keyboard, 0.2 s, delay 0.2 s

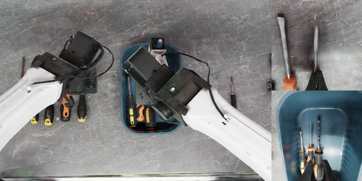R 41 688 116, -12 97 22, 99 11 4, 19. L -148 758 140, -1 99 11, 100 1 1, 4. Camera 777, 0 99 16, 100 0 0

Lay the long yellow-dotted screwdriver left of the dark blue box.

R> a3 f16 w5 k2 q1 l2 x1 L> f1 z20
